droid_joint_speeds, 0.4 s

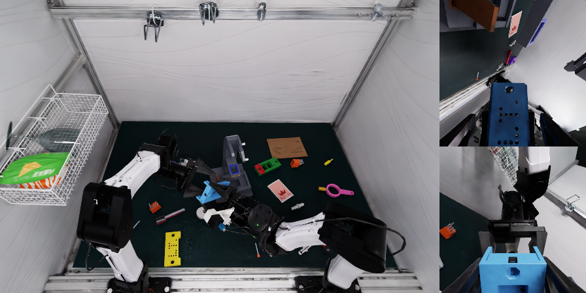R joints 61 98 32 73 5 -53, 231 83 217, 56 82 13, 45 -43 79, 66. L joints -12 99 74 -57 66 -38, 289 89 188, -14 -90 -41, 45 -42 79, 80. Camera -121 56 877, 64 -1 -77, -1 -100 1

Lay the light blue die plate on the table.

[0.00, 0.01, 0.00, 0.02, 0.01, -0.01, 0.44, -0.13, -0.02, -0.11, 0.39, -0.05, -0.28, 0.15]
